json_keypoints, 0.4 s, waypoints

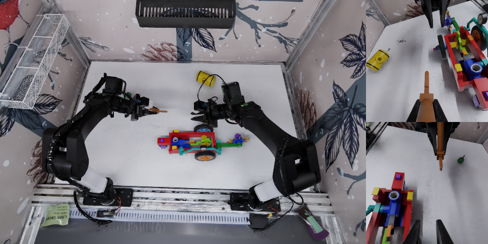R 301 -45 173, 9 86 -50, 98 1 19, 21. L 327 121 165, 12 -88 -45, -96 1 -27, 15. Camera -100 -22 908, 45 3 -89, 4 -100 -1
{"right": {"points": [290.4, -148.4, 233.8, 280.8, -45.4, 169.5, 321.0, -45.0, 177.3]}, "left": {"points": [313.0, 227.1, 219.6, 310.2, 121.2, 160.7, 344.0, 120.9, 170.1]}}

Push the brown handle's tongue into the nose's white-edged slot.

{"right": {"points": [247.8, -197.6, 234.4, 228.6, -116.9, 145.3, 270.4, -114.7, 148.1]}, "left": {"points": [285.1, 270.0, 181.4, 283.3, 163.5, 125.1, 303.0, 163.4, 128.2]}}
